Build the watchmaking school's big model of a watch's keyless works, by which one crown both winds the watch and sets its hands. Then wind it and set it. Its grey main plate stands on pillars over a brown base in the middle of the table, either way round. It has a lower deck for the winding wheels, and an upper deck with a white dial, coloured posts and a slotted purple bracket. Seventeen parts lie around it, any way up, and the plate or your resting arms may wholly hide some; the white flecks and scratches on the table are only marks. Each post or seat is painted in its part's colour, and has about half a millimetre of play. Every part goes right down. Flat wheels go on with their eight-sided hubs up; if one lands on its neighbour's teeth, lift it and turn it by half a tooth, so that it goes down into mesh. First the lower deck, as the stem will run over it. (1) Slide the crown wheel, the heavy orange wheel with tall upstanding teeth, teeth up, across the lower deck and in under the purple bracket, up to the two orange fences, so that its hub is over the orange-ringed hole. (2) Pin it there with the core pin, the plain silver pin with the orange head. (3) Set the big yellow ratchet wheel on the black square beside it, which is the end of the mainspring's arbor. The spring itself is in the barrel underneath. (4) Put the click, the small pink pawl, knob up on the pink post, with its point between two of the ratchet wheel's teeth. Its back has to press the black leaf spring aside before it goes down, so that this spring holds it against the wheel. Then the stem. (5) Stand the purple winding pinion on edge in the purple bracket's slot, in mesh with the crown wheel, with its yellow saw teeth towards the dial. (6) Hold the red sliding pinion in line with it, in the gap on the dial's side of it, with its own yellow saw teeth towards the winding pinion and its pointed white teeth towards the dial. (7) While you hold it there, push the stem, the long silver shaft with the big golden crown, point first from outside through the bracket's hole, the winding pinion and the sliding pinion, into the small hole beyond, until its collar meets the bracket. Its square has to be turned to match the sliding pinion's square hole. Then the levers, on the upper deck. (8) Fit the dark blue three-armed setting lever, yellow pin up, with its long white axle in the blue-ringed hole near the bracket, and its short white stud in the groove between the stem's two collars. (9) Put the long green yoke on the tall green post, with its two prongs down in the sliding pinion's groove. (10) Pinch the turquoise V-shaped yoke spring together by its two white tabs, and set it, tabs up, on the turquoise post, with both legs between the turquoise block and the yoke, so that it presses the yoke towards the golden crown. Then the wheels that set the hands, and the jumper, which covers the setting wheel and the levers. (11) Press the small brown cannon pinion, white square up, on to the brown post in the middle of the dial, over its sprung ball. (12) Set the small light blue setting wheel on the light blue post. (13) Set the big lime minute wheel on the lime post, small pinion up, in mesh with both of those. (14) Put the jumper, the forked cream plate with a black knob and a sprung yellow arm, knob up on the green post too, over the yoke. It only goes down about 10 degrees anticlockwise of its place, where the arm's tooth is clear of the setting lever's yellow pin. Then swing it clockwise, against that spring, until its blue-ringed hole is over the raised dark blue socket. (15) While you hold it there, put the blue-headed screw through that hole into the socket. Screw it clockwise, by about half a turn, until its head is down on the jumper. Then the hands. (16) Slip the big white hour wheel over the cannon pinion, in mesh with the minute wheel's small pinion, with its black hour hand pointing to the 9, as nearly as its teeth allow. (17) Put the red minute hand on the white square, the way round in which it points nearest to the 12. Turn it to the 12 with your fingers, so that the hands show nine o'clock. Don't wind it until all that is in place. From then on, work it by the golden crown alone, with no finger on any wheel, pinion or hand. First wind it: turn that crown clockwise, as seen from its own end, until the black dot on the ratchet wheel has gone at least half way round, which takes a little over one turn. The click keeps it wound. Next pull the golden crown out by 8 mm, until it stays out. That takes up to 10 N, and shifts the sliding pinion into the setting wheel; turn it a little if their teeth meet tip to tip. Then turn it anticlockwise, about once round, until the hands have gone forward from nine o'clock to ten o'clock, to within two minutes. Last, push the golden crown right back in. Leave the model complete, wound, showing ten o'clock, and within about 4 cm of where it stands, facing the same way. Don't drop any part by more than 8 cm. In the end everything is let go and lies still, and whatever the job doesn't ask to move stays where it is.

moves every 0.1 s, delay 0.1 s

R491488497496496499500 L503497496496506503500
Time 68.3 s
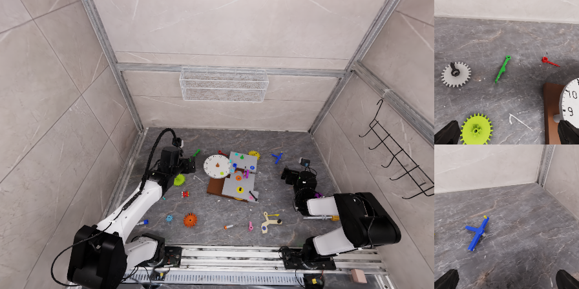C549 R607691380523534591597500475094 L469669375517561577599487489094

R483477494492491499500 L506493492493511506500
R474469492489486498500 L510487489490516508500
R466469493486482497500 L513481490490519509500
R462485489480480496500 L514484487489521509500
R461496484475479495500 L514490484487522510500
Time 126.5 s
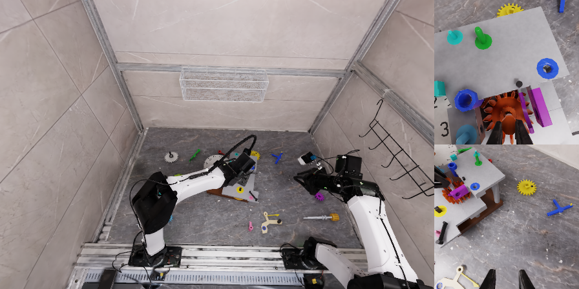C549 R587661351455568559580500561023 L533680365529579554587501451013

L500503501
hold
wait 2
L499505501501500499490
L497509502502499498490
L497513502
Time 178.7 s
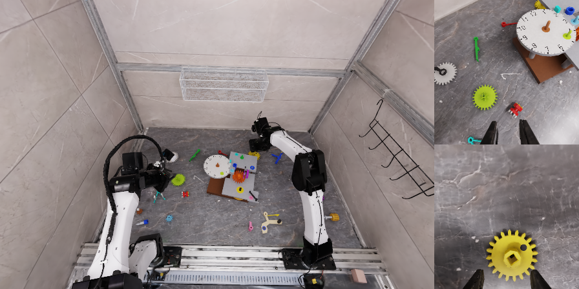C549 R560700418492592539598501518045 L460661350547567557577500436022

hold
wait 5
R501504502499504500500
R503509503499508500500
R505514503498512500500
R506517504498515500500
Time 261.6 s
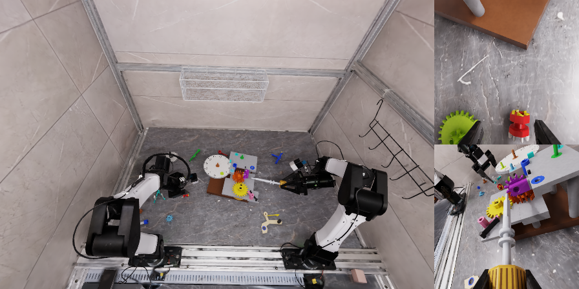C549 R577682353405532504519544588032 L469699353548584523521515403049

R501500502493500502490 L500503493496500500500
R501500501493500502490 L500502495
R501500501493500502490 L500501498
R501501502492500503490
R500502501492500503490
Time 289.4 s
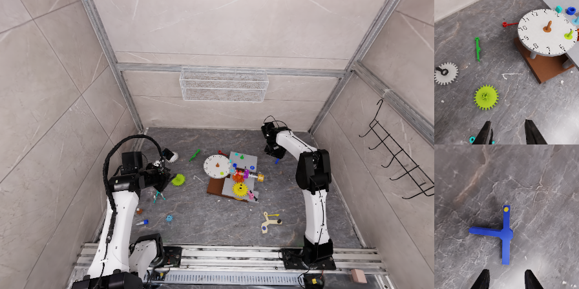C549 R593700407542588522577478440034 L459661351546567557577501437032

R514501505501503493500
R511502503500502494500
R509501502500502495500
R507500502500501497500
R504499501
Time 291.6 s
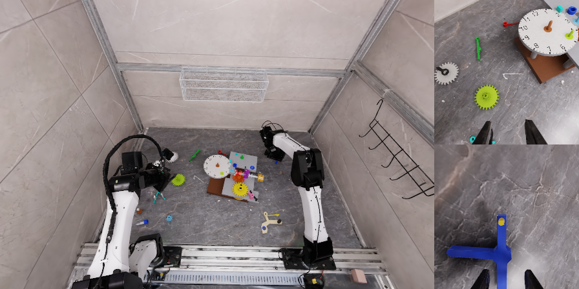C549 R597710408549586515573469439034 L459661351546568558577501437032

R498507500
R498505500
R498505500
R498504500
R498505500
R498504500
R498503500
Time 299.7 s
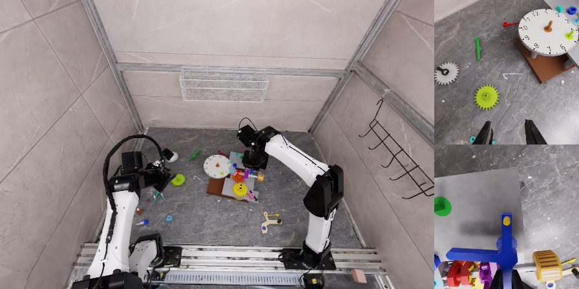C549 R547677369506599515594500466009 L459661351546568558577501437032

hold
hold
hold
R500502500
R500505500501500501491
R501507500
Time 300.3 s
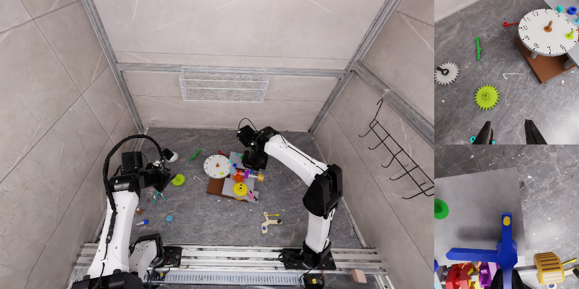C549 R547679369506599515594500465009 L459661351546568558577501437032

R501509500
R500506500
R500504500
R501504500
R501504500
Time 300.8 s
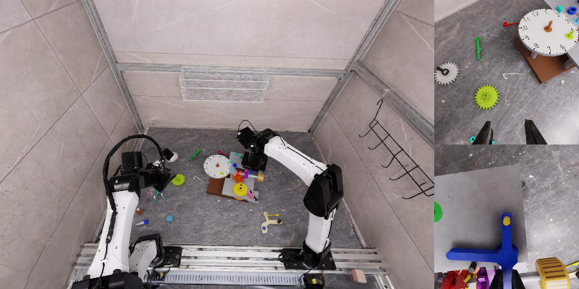C549 R547680369505599515594500465009 L459661351546568558577501437032

R500503500
R501503500
R500503500
R500503500
R500502500
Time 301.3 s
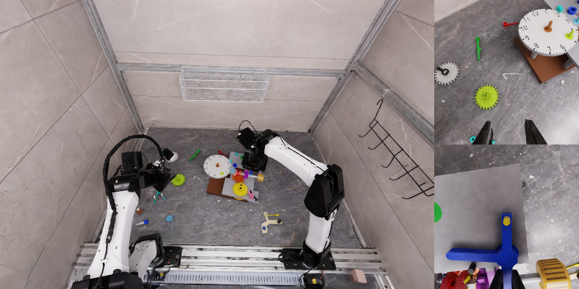C549 R547680369505599516594501465009 L459661351546568558577501437032

R500502500
R500502500
R500502499
R500502500
R501502500
R501502500
R500502500499500500514 L501504508
R500502500499500500511 L503508516499499500500
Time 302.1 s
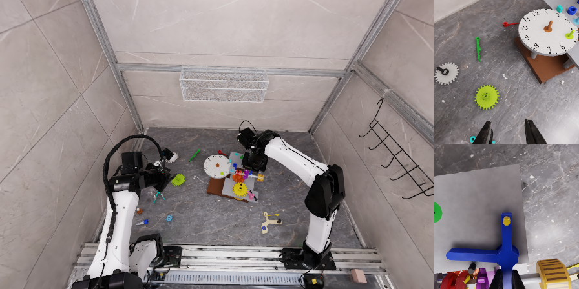C549 R547680369504599516594502465011 L459661351546567558577501437032

R500498500499500500509 L505514528499497500508
R500492500 L508519536499496500508
R500482500 L507520542500495501505
R500473500 L506519545501494501500
R499465500 L505516546503493501500
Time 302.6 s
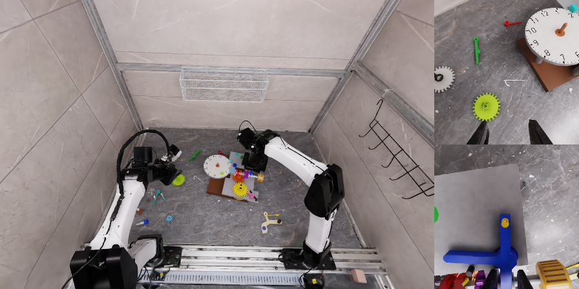C549 R547678370504599515594501465020 L464670364545570555578499438039

R504469496503497500500 L505515546504493501500
R510478492504494500500 L506514547504493501500
R514485489505492500500 L506514546504494501500
R518480490509489501500 L506512548504494501500
R517475495513486503500 L506506551505494501500
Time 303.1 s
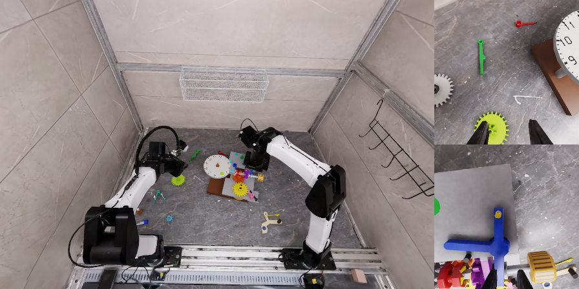C549 R551677366504599516595501470020 L467681378541573555581498442039

R516474497515485503500 L507501553507494501500
R516475498516484503500 L508501553507494500500
R516477499516483503500 L508504551506494500500
R517477500516483502500 L508506550505495500500
R516476500517482502500 L509507550505495501500
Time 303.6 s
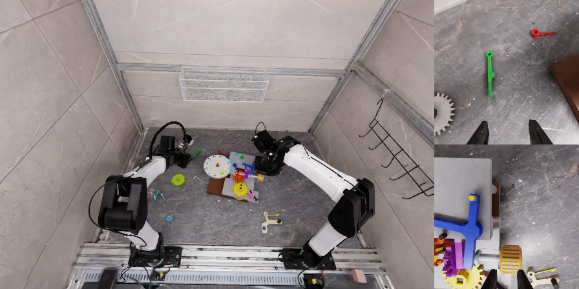C549 R559674362498596527599506486020 L471687395538572558584499446039

R515476500517481503500 L509507550505495501500
R514477499517481503500 L509507549505495501500
R513477499517481503500 L509508549505495500500
R511477499517481503500 L509509549504494500500
R511477499517481504500 L509509548504494500500
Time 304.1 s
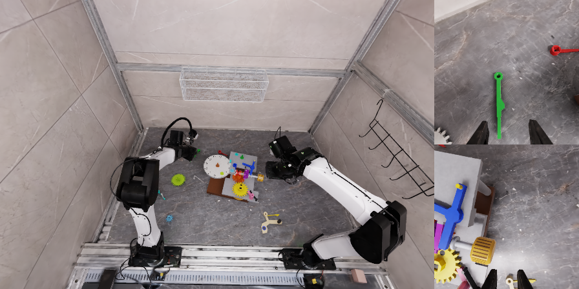C549 R568672359490592539600508505020 L475695412535572560586500450039

R512477499517480504500 L510514546504495500500
R513476498518478504500 L509518543504495501500
R509477499517479503500 L507518536503496501500
R510476497518477503500 L504509524503497501500
R512476496520475503500 L502499515503498500500
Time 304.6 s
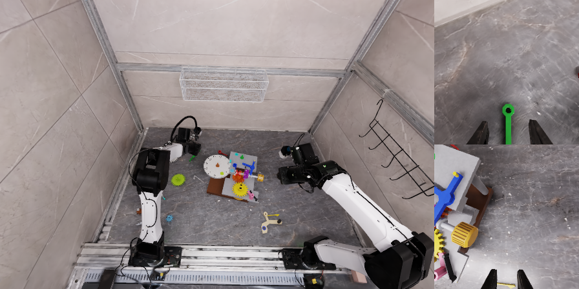C549 R577670356480585548596509525020 L478704423532573561588500452039

R515476494521474503500 L502492512504498500500
R511475494521474503500 L502491511504498500500
R501475497518477502500 L502493510504498500500
R497478498516479502500 L502494509503499500500
R497479498514481502500 L502495508503499500500
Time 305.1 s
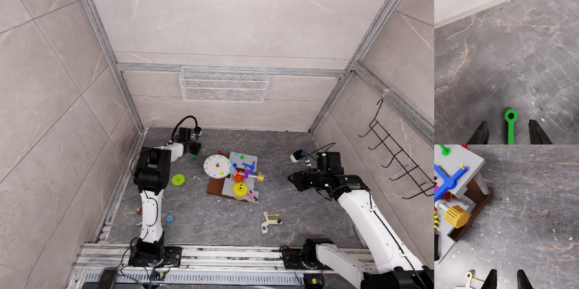C549 R584668353469578554591507542020 L478702424532571562589501454039

R499480497513483502500 L502497505
R498481498512486501500 L500501502
R496483496511486501500 L500503500
R497484495510487501500 L500502500
R499484495510488502500 L500501500
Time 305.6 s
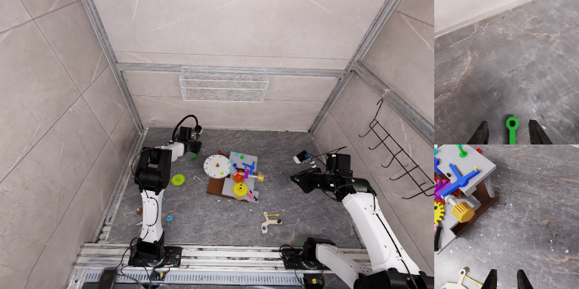C549 R587666353462573556585504552020 L478702426531570564589502454039

R499484494510488502500
R495485494509489501500
R492486495507491501500
R491487496506492501500
R492487496505494501500
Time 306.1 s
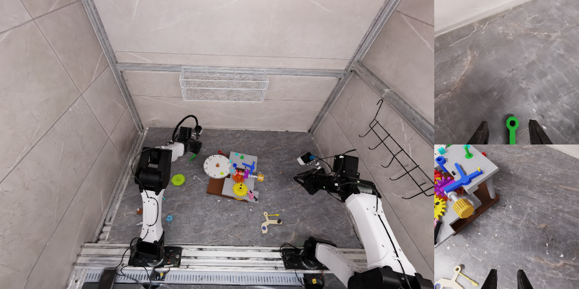C549 R588665352458570557582502558020 L478702426531570564589502454039

R492487497505495501500
R493488497504496501500
R494489498504497501500
R497491499503498501500
R498493501
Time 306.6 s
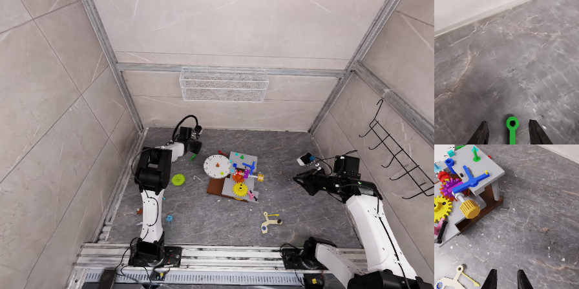C549 R587663351455568558580501561020 L478702426531570564589502454039

R499494501
R500495502
R501495502
R501497502
hold
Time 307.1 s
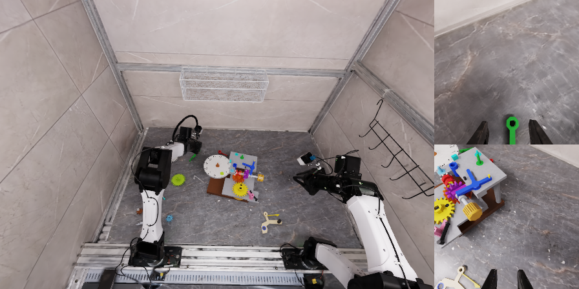C549 R587662351455567558579501561020 L478702426531570564589502454039

hold
hold
L503508500498501500500
L505515500497502501500
L506519500496502501500
L505521497496502501500
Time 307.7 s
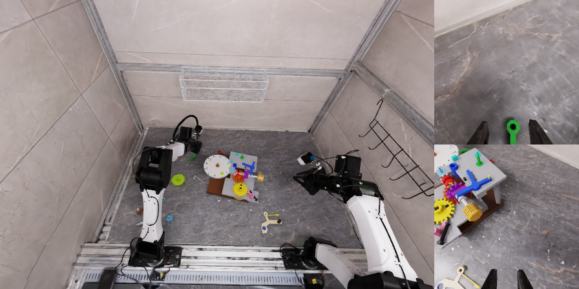C549 R587662351455567558579501561020 L479704427531571563589502454039

L503518496496502501500
L501513497497501501500
L501511498
L500511498
L501511498498501501500
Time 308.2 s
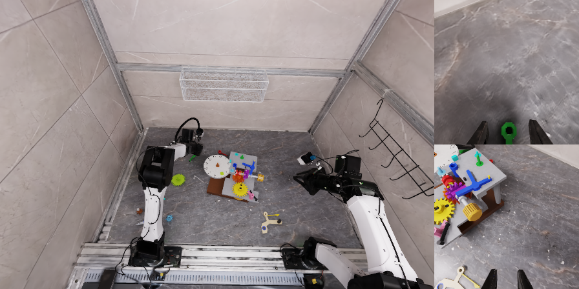C549 R587662351455567558579501561020 L480709426531573560588501453039

L501510498
L501510498498502501500
L500509498
L500507498
L500505497
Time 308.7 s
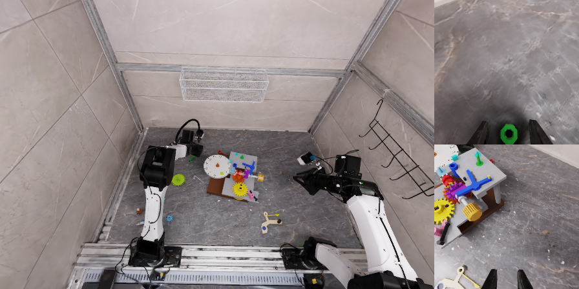C549 R587662351455567558579501561020 L480712426531574559588500453039

L501504498
L501503498
L500503498
L500503498
L500503498
L501503498
L501503498
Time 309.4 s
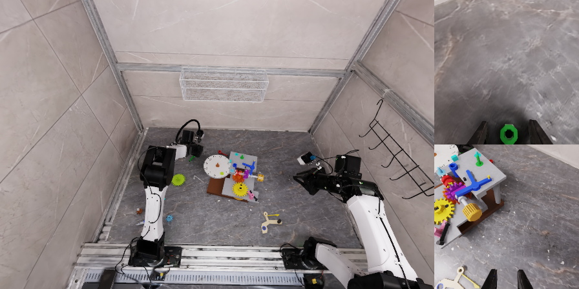C549 R587662351455567558579501561020 L480712426531574559588501452039

L500502498
L500501498
hold
hold
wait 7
L500501499499499500467
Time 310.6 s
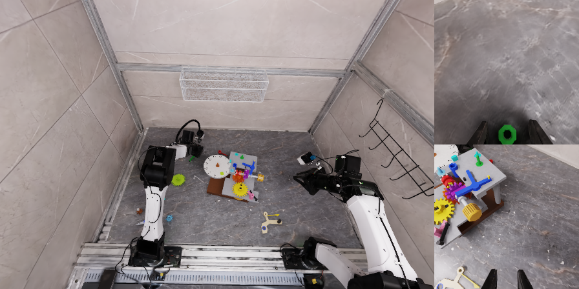C549 R587662351455567558579501561020 L480712426532574559588501452039

L500501499499499500467
L499501499499499500485
L499501499499499500492
L500501499499500500492
L499501499499500500492
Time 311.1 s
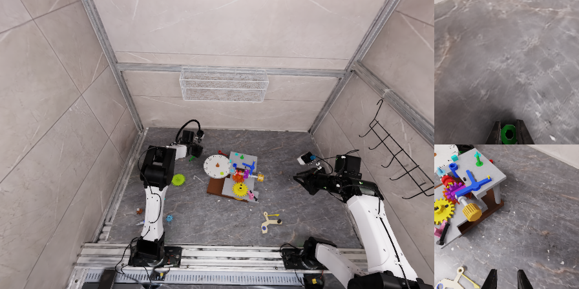C549 R587662351455567558579501561020 L480712426532574559588501452015

L504481496499499500490
L508460493500498500490
L518443487501496499490
L526427485504495499490
L532418485507495498490
L530423483506494498490
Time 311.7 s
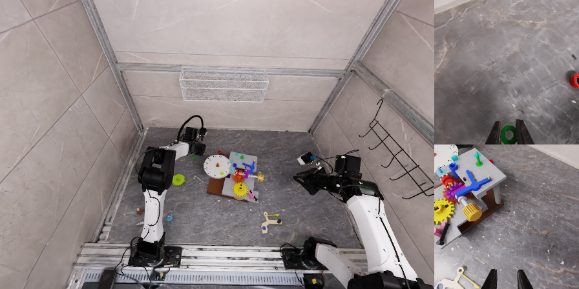C549 R587662351455567558579501561020 L488698420532574559588500453015

L527430482504492499490
L524433483504491499490
L524429484505491499490
L525424484506491498490
L527424482507491498490
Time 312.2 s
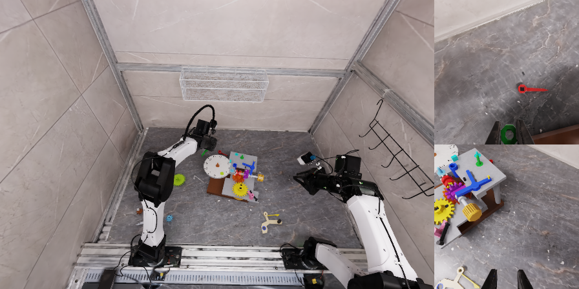C549 R587662351455567558579501561020 L501678412530573561590500456015

L529427480507490498490
L530447476506491499490
L529463476505491499490
L524476478504491499490
L524482481505491498490
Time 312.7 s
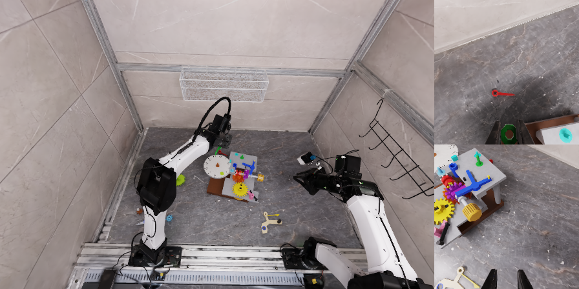C549 R587662351455567558579501561020 L518665401527571565592501460015

L525484483507491497490
L526487483507491497490
L527492484507491497490
L524496487507491497490
L521498491507491497490
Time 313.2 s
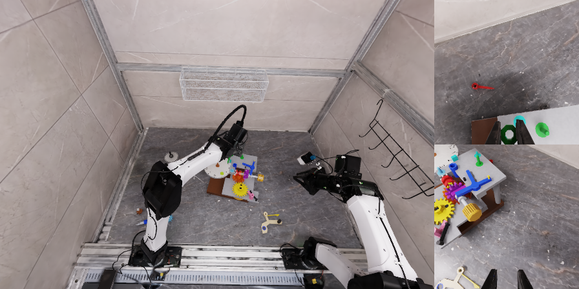C549 R587662351455567558579501561020 L530665392525569567593501464015

L516501495506492498490
L510502500505493498490
L506506502505494499490
L503507504504494499490
L504508503504495499490
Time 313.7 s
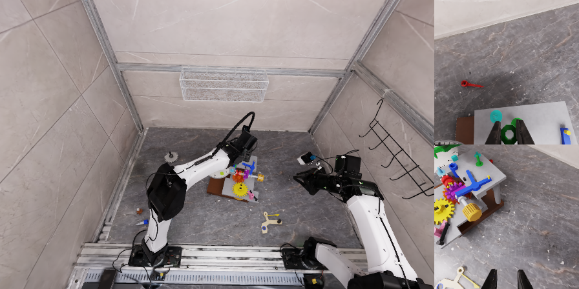C549 R587662351455567558579501561020 L535667389523568570595501468015

L505507503504496499490
L505507503504496499490
L505506503504496499490
L505506503504497499490
L504505503504497499490
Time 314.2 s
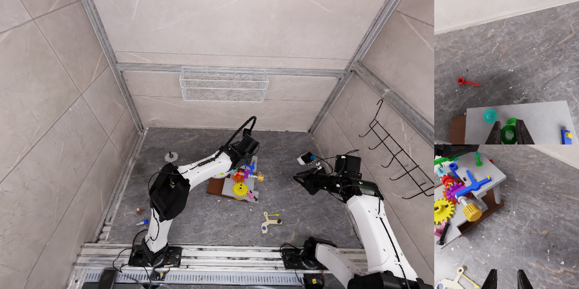C549 R587662351455567558579501561020 L537670388523567570595501469015

L502502504504497499490
L502500504504497499490
L501498504504497499490
L501499504503497500490
L501499504503497500490
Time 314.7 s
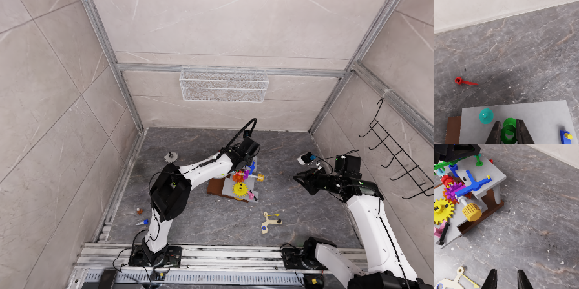C549 R587662351455567558579501561020 L537672388523567571595501469015

L500499504503497500490
L501497504503498499490
L500497503503498499490
L500498502
hold
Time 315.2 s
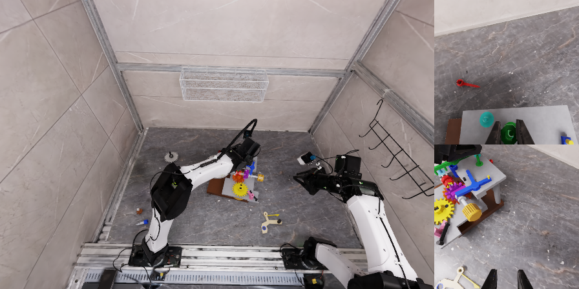C549 R587662351455567558579501561020 L537671389521564574596501472015

hold
hold
hold
hold
hold
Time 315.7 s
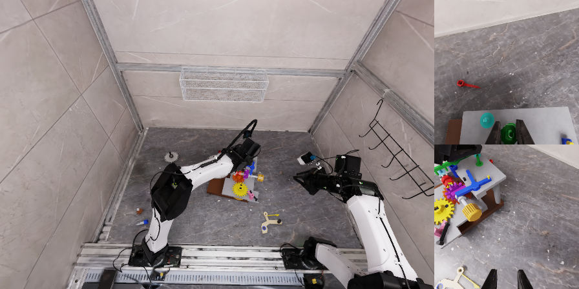C549 R587662351455567558579501561020 L538671389521564574596501472015

hold
L501501499
L502501497499500499490
L502501498
L501501498
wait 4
L501502499
L501503500
L501505499499501501490
L501506500
L501507500
L501508500498501502490
